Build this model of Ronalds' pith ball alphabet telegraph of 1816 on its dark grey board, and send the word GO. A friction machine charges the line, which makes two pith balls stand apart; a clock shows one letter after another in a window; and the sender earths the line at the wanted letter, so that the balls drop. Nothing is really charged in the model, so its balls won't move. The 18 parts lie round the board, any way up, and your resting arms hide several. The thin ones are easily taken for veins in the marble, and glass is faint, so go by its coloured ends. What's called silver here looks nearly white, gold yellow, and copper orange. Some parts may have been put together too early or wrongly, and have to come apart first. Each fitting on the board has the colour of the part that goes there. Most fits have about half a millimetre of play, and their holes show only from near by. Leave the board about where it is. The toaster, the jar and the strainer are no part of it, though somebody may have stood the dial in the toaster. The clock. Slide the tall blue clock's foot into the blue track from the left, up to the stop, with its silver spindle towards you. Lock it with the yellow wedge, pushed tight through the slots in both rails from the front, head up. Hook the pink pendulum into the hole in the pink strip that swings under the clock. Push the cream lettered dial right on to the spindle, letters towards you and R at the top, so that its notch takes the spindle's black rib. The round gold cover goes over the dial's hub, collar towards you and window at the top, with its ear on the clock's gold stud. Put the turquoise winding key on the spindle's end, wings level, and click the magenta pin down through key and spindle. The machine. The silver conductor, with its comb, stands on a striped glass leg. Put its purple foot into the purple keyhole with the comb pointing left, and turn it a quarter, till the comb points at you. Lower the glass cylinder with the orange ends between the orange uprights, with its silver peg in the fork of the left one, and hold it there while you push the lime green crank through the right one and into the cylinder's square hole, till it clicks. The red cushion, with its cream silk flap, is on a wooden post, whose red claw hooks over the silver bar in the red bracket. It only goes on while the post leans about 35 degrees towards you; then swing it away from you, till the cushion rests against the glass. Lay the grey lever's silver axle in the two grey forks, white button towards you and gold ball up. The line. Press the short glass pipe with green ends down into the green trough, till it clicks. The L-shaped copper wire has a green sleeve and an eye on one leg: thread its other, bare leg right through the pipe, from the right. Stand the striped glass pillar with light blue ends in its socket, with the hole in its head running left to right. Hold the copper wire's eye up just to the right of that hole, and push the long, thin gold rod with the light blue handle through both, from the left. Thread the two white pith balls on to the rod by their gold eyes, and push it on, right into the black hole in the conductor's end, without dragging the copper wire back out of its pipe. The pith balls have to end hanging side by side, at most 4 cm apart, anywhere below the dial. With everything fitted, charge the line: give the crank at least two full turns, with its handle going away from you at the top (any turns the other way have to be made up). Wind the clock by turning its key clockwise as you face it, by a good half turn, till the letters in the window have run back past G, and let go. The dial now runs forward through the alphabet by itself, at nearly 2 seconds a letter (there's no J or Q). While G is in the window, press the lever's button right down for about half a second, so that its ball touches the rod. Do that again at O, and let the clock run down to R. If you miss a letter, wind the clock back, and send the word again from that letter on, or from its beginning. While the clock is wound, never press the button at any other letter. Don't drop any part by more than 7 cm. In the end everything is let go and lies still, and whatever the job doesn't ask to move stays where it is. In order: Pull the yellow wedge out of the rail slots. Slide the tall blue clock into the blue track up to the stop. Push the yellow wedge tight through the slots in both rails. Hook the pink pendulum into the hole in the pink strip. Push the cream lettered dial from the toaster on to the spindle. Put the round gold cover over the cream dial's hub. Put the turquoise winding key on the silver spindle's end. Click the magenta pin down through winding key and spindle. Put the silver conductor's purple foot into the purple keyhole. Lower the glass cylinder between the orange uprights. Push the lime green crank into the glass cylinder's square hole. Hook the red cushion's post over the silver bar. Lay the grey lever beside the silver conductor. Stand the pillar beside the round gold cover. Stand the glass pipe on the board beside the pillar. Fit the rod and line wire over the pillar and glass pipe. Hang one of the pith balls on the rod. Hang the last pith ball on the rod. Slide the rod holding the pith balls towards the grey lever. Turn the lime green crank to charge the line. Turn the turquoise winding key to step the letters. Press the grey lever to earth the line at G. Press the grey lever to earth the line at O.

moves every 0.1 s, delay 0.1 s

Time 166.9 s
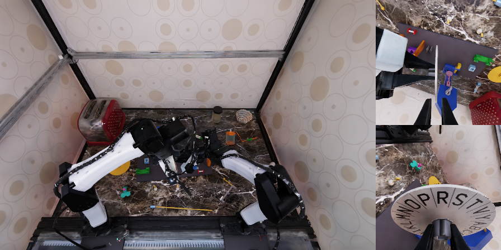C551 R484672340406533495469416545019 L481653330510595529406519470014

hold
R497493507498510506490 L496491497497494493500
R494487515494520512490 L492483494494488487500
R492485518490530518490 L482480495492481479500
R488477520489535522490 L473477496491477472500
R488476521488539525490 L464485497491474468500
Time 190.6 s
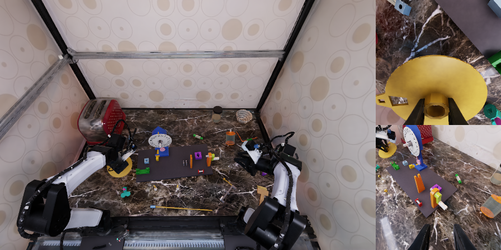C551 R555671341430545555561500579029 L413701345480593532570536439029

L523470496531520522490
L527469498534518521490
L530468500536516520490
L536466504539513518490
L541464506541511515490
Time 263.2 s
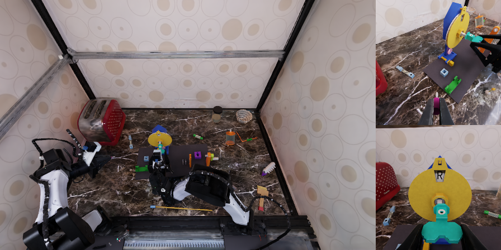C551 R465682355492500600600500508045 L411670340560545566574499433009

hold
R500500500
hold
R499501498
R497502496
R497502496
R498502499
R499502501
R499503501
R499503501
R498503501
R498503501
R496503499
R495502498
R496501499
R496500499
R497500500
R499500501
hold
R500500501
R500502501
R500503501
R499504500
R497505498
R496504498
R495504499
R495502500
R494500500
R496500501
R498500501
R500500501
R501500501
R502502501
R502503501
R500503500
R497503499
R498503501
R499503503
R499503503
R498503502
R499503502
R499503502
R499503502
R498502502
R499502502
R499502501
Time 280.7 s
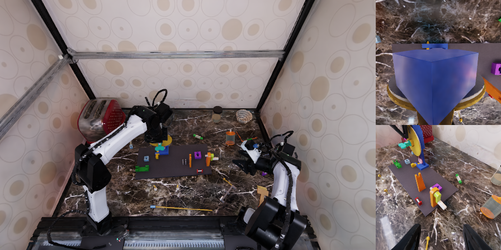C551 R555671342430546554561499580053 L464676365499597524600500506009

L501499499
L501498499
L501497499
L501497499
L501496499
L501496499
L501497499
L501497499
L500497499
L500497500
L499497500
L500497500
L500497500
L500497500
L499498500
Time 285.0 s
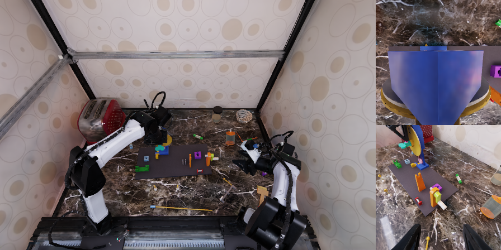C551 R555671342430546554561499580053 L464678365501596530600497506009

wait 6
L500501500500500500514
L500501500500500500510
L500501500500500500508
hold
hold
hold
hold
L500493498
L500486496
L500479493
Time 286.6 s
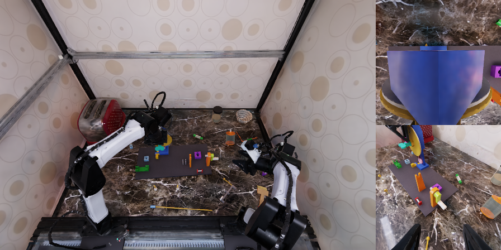C551 R555671342430546554561499580053 L464678365501596529600497506018

L499472492
L498477494
L498484494
L498491495
L499493496
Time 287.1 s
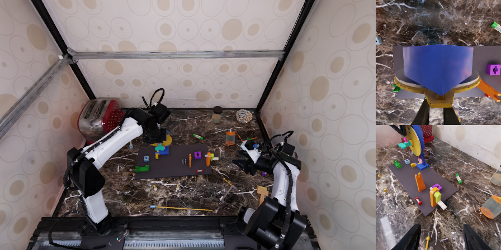C551 R555671342430546554561499580053 L464672364501595530600497507018

L500493497
L500493498
L500494499
L500496499
L500497499
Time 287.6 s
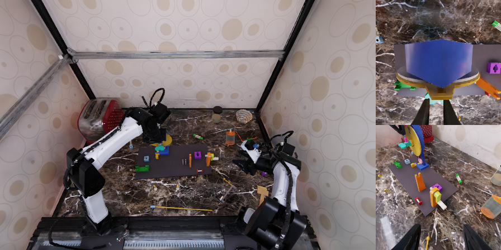C551 R555671342430546554561499580053 L464671363501596529600497507018

L500498500
hold
hold
hold
hold
R509506497492502494510 L498490498503504499500
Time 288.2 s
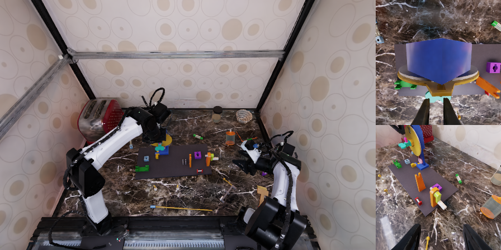C551 R555671342430546554561499580053 L464671363501596529600497507018

R518512494485503488510 L496481496506507498500
R536512494477506480516 L488475492512513496500
R550512494472507475510 L481476490516517495500
R559510493470508473514 L469487485520524495500
R562510490468509472509 L462493488525529493500
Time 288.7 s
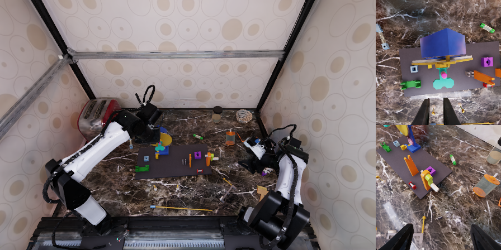C551 R566672342444567548566502575073 L458662358508591540600493496018

R562511489468509471514 L457503486528534492500
R563510489468509471509 L459505485530538491500
R563513491469510472510 L463508486531539492500
R563515493470510472506 L467509486532540492500
R555522494474509475500 L473509487530538493500
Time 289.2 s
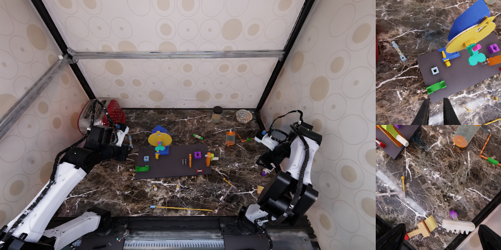C551 R590675343476594525574501567092 L431665347529575560594490467018

R546526496478508478500 L476507487529537494500
R530530496483506484500 L483503488527534494500
R520531499487504488500 L485502488525531494500
R511523500492502492500 L489503490520526493500
R507515501495501495500 L490504493515520492500
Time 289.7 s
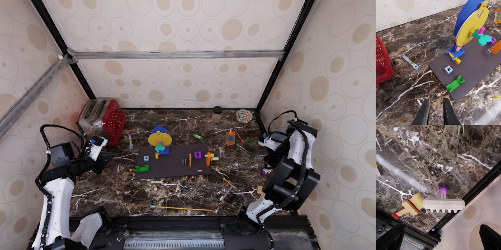C551 R602684341497600503579501561094 L413669342546556569584498445018

R506507502497501496500 L500501495512516493500
R504504502498501497500 L507495497510512495500
R503504501 L510490498510509496500
R502504501 L509491500508507496500
R502504501 L507492501506505495500
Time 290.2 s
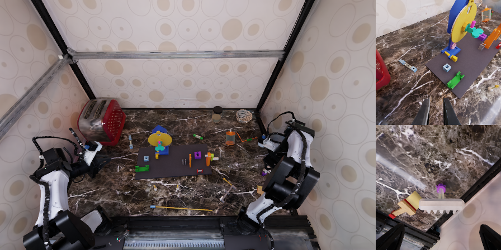C551 R603686341500600501580499561094 L410672340555551566577500436018

R501503501 L506493501505504495500
L505495501503503495500
L503497501502502496500
L502498501501501497500
hold
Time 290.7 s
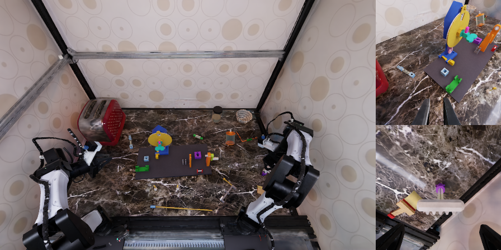C551 R603687342501600500580499560094 L411670340560546566574500433018

hold
hold
hold
hold
R500508500
R500516500
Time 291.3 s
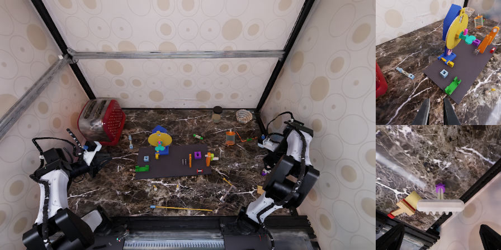C551 R603687342501600500580499560094 L412670340561545566574500432018

R499522500500499500500
R500522501
R502518503
R502512503
R502510503
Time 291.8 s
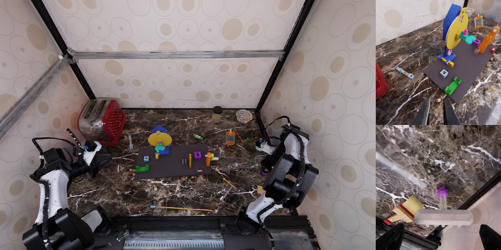C551 R603694341501600499580500560094 L412670340561545566574500432018

R502510502
R501511501
R500512500
R501511500
R501509500
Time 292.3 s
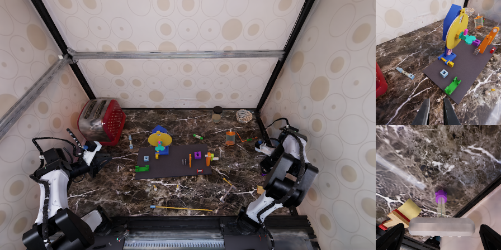C551 R603698342501600500580499560094 L412670340561545566574500432018

R501506501
R501504500
R500503499
R500503499
R499503498
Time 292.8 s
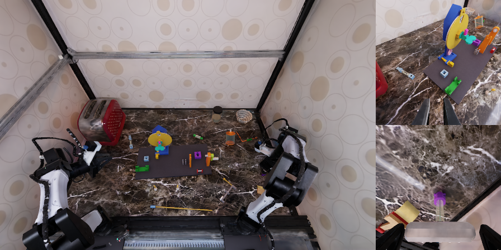C551 R603699342502600500580499560094 L412670340560545566574500433018

R500502499
hold
hold
hold
hold
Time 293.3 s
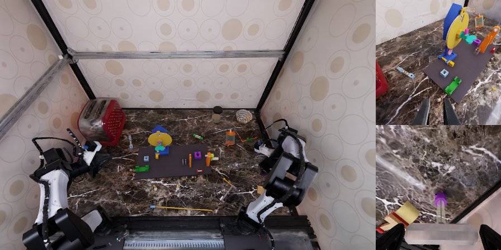C551 R603700342501600500579499561094 L411670340560545566574500433018

R500500500500500500472
R500500500500500500472
R500500500500500500485
R500500500500500500488
R500500500500500500488
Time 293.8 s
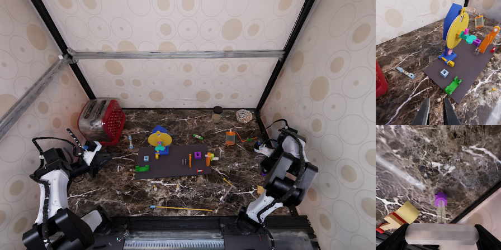C551 R603700342501600500579499561079 L411670340560545566574500433018

R500500500500500500488
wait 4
R498489497499501501490
R496478494498502502490
R492468498498509502490
R490461503499517501490
R476462514500528500490
R462465522499537500490
R449471529499543501490
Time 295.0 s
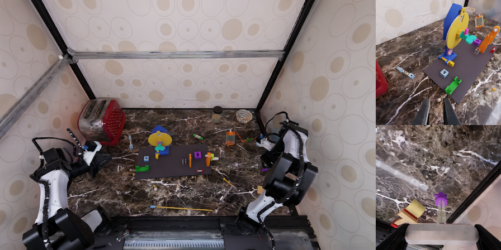C551 R600690345501600500587499549079 L411670340560545566574500433018

R446476532499548501490
R444483530499551501490
R442486528499553501490
R441487525499554501490
R441488524500555501490
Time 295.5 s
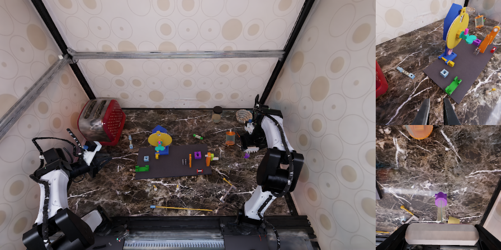C551 R576683360501600499600499504079 L411670340560545566574500433018

R442489521500555501490
R441491518500555501490
R440492515500555501490
R440493512500555501490
R440495508501554501490
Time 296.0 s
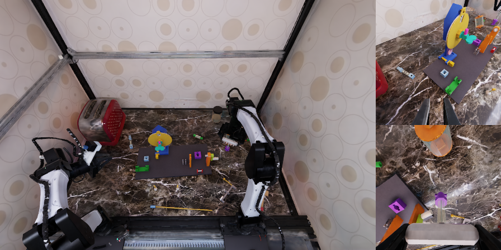C551 R551681369500600499586500450079 L411670340560545566574500433018

R441496504501554501490
R442499501501554501490
R442501500501553502490
R446507497501550502490
R449512496502547502490
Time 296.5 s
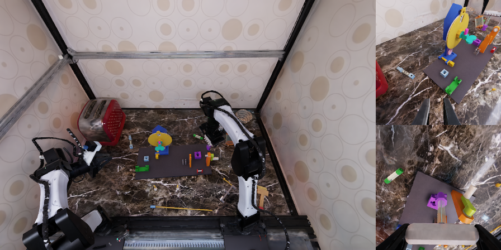C551 R525683370499600500546500411079 L411670340560545566574500433018

R464517496501537501490
R477521496501528500490
R491516498500518500490
R497509501501512500490
R498501504502507500490
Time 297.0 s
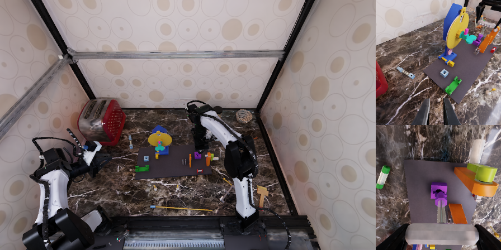C551 R513690367500600499514499401079 L411670340560545566574500433018

R499499503502505500490
R500499501501504500490
hold
hold
hold
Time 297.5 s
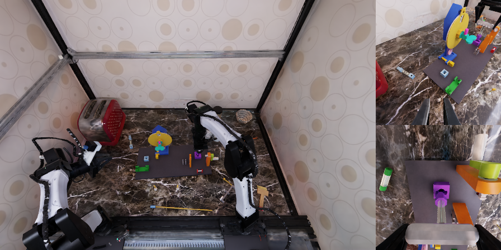C551 R513690368499600500509500400079 L411670340560545566574500433018

hold
hold
R503500500
R504502500500500499490
R504501501
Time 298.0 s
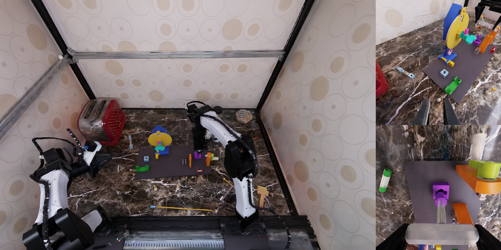C551 R513690368499600500508500400079 L411670340560545566574500433018

R503499502
R502498502
R502498502
R502499502
R502498501
R502499501
R502499501
R501499501
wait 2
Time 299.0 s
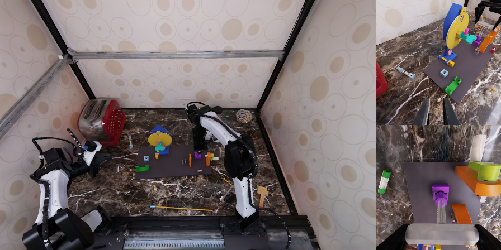C551 R513691368500600500508500400079 L411670340560545566574500433018

hold
R501501500500498500490
R500503500499497500490
R500506500
R500507500
R500509500
R500510500
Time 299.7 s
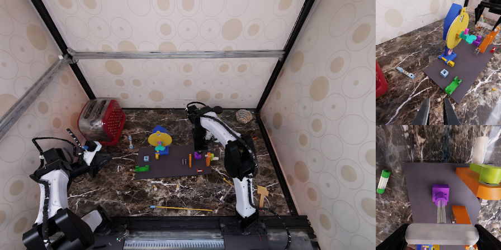C551 R514692368500600500510500401079 L411670340560545566574500433018

R500511500
R500500500
R500500500500500500490
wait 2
R499499500
R499498500499500500490
R499498500
R499498500
R499499499
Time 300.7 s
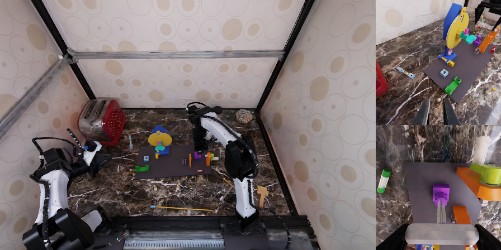C551 R513692368500600501510501401079 L411670340560545566574500433018

R498500498
R497501498
R497503498
R497502499
R497501499
R498502501
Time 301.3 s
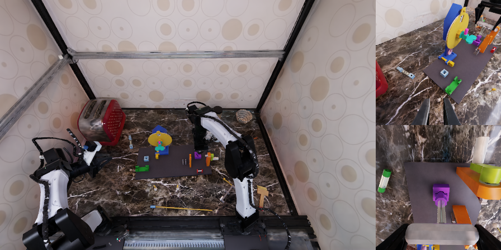C551 R513691368500600501510501401079 L411670340560545566574500433018

R499503502
R500505502
R500507500
R501505499
R502503498
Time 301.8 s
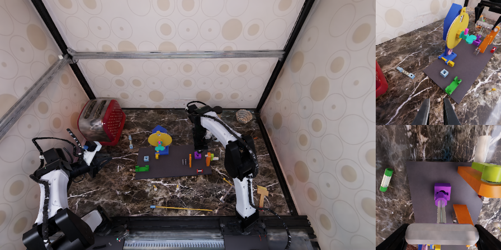C551 R513691368499600501510501401079 L411670340560545566574500433018

R501504497
R500504495
R499505494
R498506493
R497504494
R496502497
R496501500
R497502502
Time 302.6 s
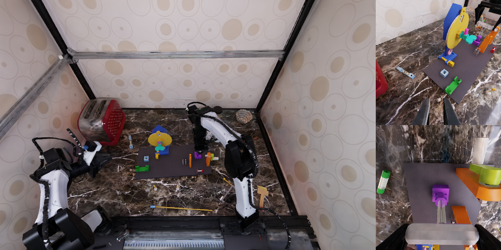C551 R514692368500600500510500401079 L411670340560545566574500433018

R497502503
R498504503
R499505500
R500505497
R500506497
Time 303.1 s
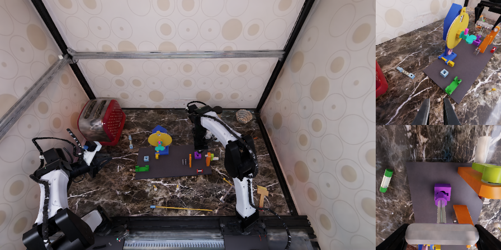C551 R513691368499600501510501401079 L411670340560545566574500433018

R500506497
R499506497
R499506497
R499506498
R499505498
R499503500
R499503500
R499503500
R499503500
R499505500
R499507500
R499509500
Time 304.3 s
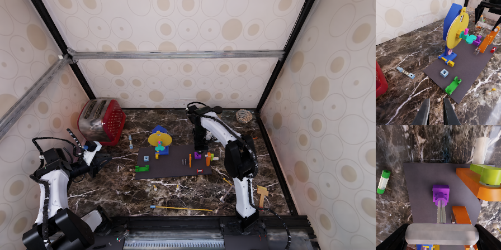C551 R514692368500600500510500401079 L411670340560545566574500433018

R499511500
R499513501
R499515501
R499517501
R500500500500500500490
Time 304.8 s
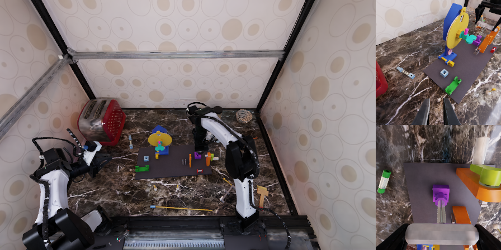C551 R514692367499600501510501401079 L411670340560545566574500433018

hold
R500500500
R499500501
R497495501
R496491501498499499490
R496491501
R497492500
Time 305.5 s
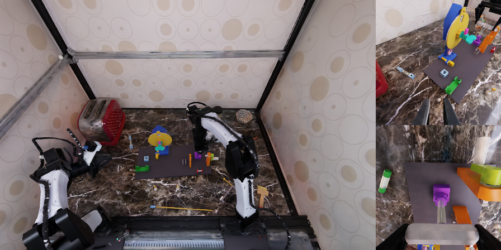C551 R513691368499600501510502401079 L411670340560545566574500433018

R499494496
R499494496
R499494497
R498494498
R498496498
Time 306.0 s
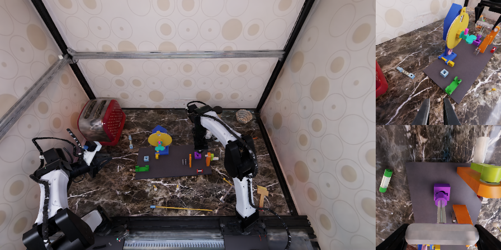C551 R513690368500600500510500401079 L411670340560545566574500433018

R499498499
hold
hold
hold
hold
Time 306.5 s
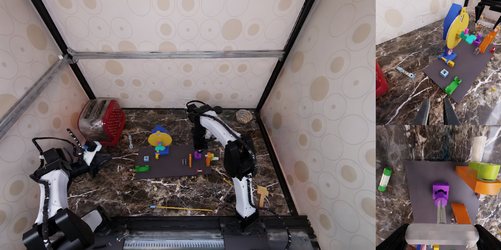C551 R513690368500600500511500401079 L411670340560545566574500433018

hold
R501501501500502501490
R502503501500504502490
R502503501500504502490
R501503501500503502490
R500502501
R500502501
R500502501
R500502501
hold
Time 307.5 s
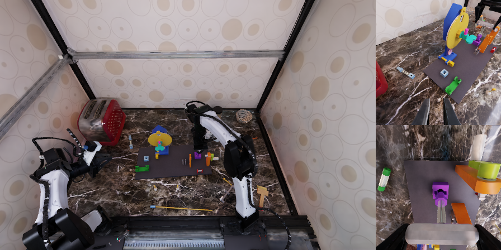C551 R513690368500600499510499400079 L411670340560545566574500433018

hold
hold
hold
R501498500
R501498499
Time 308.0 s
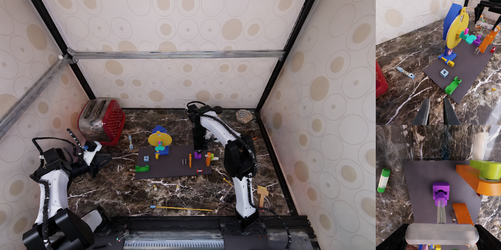C551 R513691368499600499508499400079 L411670340560545566574500433018

R501498499
R500497500
R500496500
R500496500
R500497500
R500497500
R500497500
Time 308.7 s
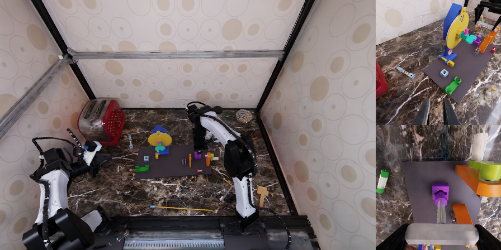C551 R513691368499600499508499400079 L411670340560545566574500433018

R500498500
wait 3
R499502500
R498505499500499499490
R499507499
R499510500
R500510501
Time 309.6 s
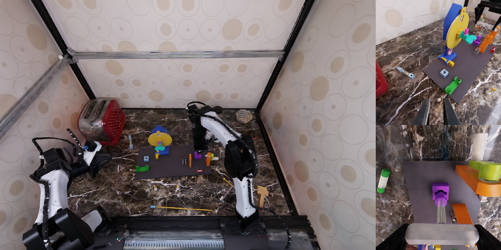C551 R513691368499600499508499400079 L411670340560545566574500433018

R499510501
R500511501
R499512501
R499513501
R499513500
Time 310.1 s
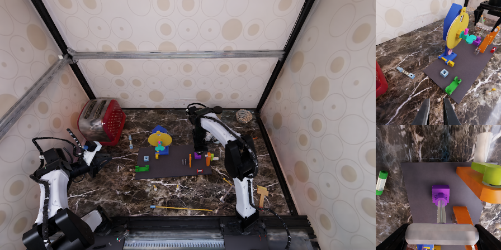C551 R513694368499600500508500400079 L411670340560545566574500433018

R499511500
R499508501
R499505500
R499505500
R499505500
R499505500
R499505500
R499504500
R500504500
R500504500
R499503500
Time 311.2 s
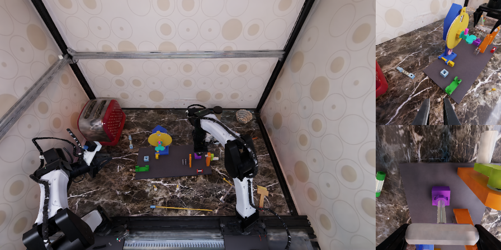C551 R513696368499600500508500400079 L411670340560545566574500433018

R500503500
R500502501
R500502501
R500502500
R500502500
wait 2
